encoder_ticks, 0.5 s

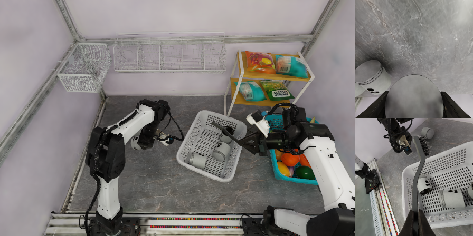R joints -6 70 66 -70 -56 -42, 242 -191 262, 26 81 -52, 77 -50 -40, 8. L joints -25 112 94 -77 -18 72, 341 205 113, 5 31 -95, -99 16 0, 65. Camera -120 39 852, 63 2 -78, 1 -100 -2
1977,2842,2804,1253,1411,1567,8,1759,3324,3118,1175,1844,2873,65

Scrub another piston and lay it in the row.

1908,2872,2830,1397,1484,1417,0,1769,3496,3194,1116,1651,2721,50
